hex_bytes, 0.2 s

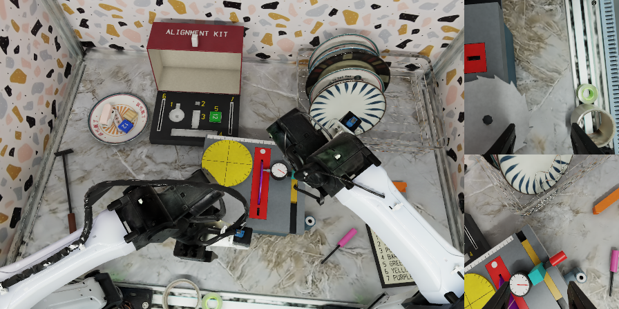R 179 649 301, 22 84 49, 75 18 -64, 55. L -27 710 137, 44 90 -7, -18 1 -98, 54. Camera 887, 1 90 43, 100 -1 0

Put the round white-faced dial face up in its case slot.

67D66482478C7EE80A67F7DB88980A7D280E8426A4
